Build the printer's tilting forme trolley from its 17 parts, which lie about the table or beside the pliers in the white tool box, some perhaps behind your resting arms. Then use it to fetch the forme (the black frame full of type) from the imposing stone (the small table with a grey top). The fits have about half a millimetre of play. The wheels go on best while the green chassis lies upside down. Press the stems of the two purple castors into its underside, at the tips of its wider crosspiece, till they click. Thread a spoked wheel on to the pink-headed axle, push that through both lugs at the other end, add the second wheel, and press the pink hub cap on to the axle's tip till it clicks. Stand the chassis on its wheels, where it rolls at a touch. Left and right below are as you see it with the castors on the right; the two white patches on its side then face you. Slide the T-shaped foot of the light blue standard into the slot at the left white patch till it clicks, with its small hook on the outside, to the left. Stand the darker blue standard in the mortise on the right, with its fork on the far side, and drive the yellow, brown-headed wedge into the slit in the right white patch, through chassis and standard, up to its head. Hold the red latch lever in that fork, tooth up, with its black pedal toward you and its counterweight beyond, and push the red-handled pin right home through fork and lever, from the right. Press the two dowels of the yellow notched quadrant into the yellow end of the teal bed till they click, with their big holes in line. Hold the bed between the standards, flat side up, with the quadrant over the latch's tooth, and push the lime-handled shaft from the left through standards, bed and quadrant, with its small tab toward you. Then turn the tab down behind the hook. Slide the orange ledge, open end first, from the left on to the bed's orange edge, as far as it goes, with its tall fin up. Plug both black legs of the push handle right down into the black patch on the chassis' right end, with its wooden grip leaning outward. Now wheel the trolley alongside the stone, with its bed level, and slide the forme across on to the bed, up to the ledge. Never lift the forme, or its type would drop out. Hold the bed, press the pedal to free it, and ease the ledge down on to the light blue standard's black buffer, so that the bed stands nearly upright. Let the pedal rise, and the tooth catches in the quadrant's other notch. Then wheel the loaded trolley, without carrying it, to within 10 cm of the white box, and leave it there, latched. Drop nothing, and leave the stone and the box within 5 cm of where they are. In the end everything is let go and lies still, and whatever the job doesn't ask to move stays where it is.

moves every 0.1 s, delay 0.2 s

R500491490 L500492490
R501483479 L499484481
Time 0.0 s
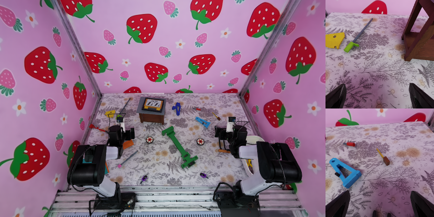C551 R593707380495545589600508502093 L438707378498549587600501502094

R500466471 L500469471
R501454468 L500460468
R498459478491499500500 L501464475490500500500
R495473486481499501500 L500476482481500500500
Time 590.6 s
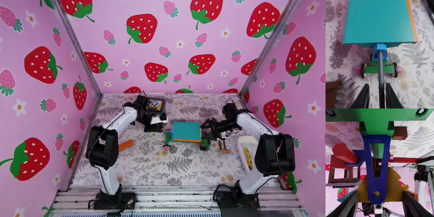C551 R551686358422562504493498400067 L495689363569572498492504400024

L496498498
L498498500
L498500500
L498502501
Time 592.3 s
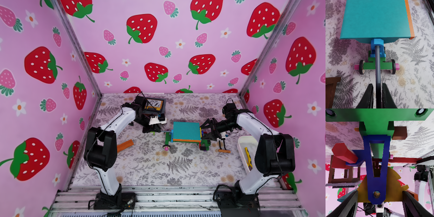C551 R551686358422562504493498400067 L492689361568573498493504400012

L501501501500500500495
L501501501500500500495
L501501501500500500495
L508500500500500500508
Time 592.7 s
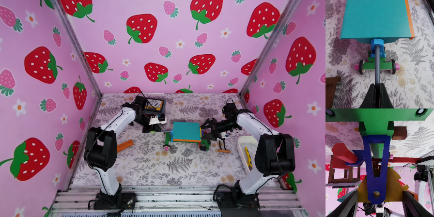C551 R551686358422562504493498400067 L492689361568573498493504400007

L515500500
L520500500
L524500500
L520500500
R497499501 L523500499
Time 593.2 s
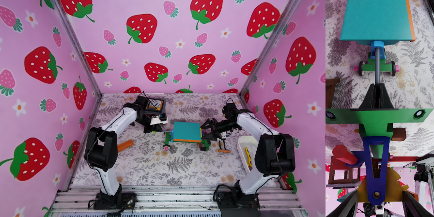C551 R552687358422563504492497400067 L494689361567574499495503400007

R495498501 L525500498
R495498501 L527500498501502497500
R495498501 L527500497501503496500
R494497501 L529500497501504495500
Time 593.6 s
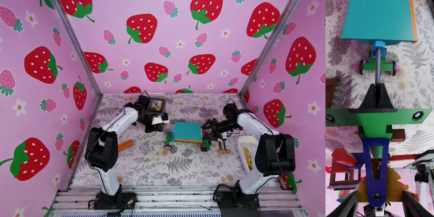C551 R553687358423564504492496400067 L495689362565576500497502400007

R493497501502499502490 L531499496501504495500
R492498501502499502490 L533499496501505495500
R492498502502499503490 L535499496501505494500
R491498501501499503490 L535499496501506493500
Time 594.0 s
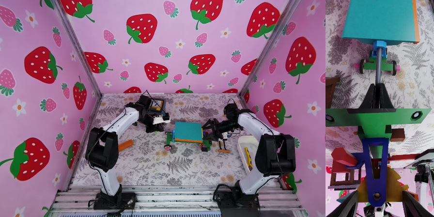C551 R554687358424564504491496400067 L496689362564577501499502400007

R490498501501498504490 L534499495501506492500
R490498501501498504490 L533499495501506492500
R490498501501498504490 L533499495501507492500
R489498502501498504490 L533499495501507492500
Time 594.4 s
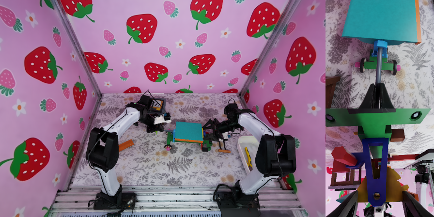C551 R554687358424565505491497400067 L497689362562578501500502400008

R489498501501498504490 L533499495501507492500
R489498502501498504490 L532499495501507491500
R489498502501498504490 L532499495501507491500
R489498501501498504490 L532499495501507491500
R489498502501498504490 L523499496501507491500
R489498502501498504490 L514498497501507491500
R489498501501498504490 L514498497501507491500
R489498502501498504490 L508498497501507491500
R489498502501499504490 L504498497501506492500
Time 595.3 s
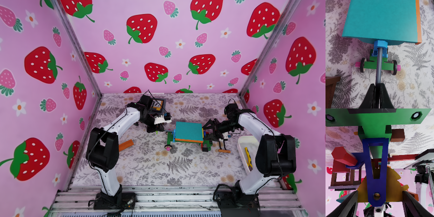C551 R554687358424565505491497400067 L497689362562578501500502400008

R490498502501499504490 L500498497500506492500
R492498501500499503490 L502498497500505493500
R496499500500500503490 L503498496500505493500
L503498496500505493500
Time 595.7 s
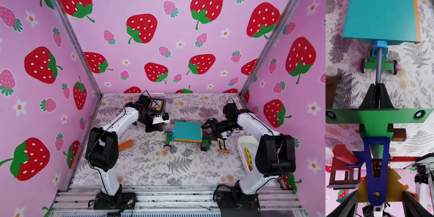C551 R552687358423564505493499400067 L495689363563578501498503400008

L501497496500504493500
R500502499 L499497495499504494500
R502502499 L497497496499503494500
R503502499 L497497496499503495500
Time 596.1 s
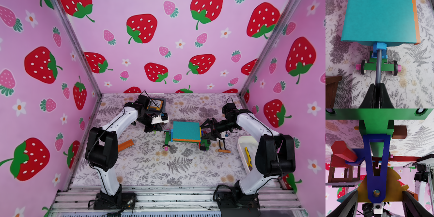C551 R551686359422562505493499400067 L494689363564577500496504400008

R503501499 L498497497499502495500
R503501499 L500497497499502496500
R503501499 L501497496499502496500
R502501499 L502497496499502496500
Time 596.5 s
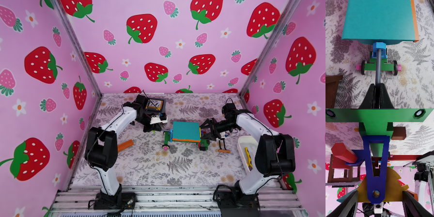C551 R551686358421562505493499400067 L493689363565576500495505400008

R502501499 L502497496499502496500
L502498497499501496500
L502498497499501497500
L502499498
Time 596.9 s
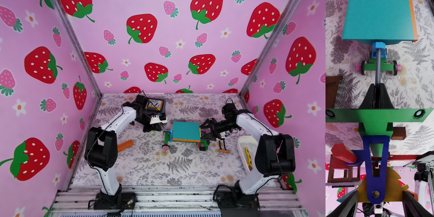C551 R551686358421562504493498400067 L493689363566575500494505400008

L502499499
hold
hold
hold
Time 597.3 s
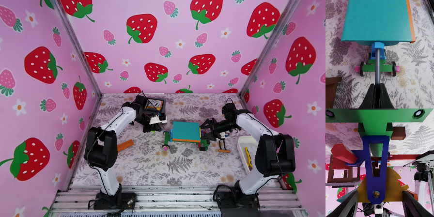C551 R551686358421562504493498400067 L493689362568574499494504400007

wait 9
L503499500
L506500499
L508500499
L507500499
L508500499
L508500499
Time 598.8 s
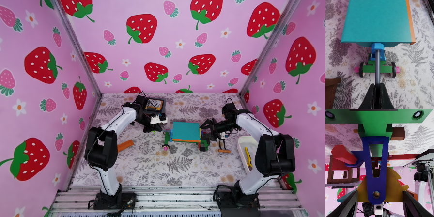C551 R551687358422562504493497400067 L494689362568573498493504400007

L508500499
L509500500
L510501500
L509501500
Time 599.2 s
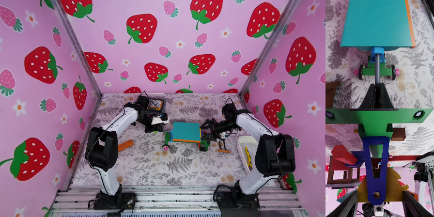C551 R551687358422562504493497400067 L496688361568573498493503400007

L509501501
L509502501
L508502501
L510502501
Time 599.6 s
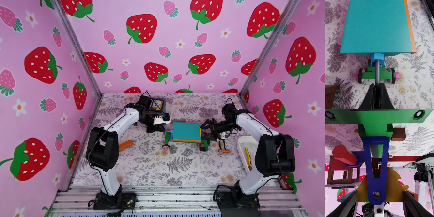C551 R551687358422562504493497400067 L498688361569573498493503400007

L510502501
L509502501
L509502502
L509502502
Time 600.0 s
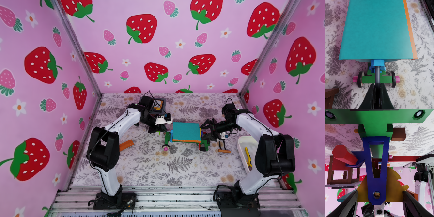C551 R551687358422562504493497400067 L501688361569572498493503400007

L508502502
L506502502
L503502503
L502502503
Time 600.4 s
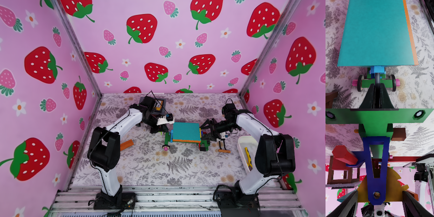C551 R551687358422562504493497400067 L503688360569572498493503400007

L501502503
L501502503
L501502503
L500502503
